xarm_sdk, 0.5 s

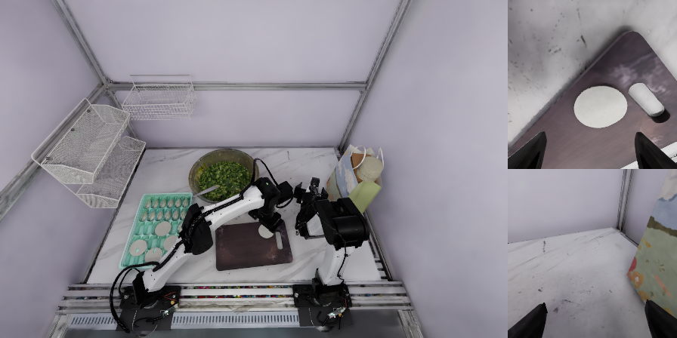R 412 -328 83, 92 -33 -19, -33 -94 2, 93. L 246 -108 67, 0 1 -100, -66 -76 0, 79. Camera -131 -60 876, 64 -1 -77, -1 -100 0
right.set_servo_cartesian([412.4, -327.9, 83.1, 172.6, -78.8, -12.1])
right.set_gripper_position(850)
left.set_servo_cartesian([245.8, -108.3, 66.9, -179.9, 0.4, -40.9])
left.set_gripper_position(725)

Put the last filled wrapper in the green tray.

right.set_servo_cartesian([412.5, -327.9, 83.1, 172.9, -78.9, -12.4])
left.set_servo_cartesian([240.5, -120.7, 53.4, -179.9, 0.5, -40.5])
left.set_gripper_position(729)
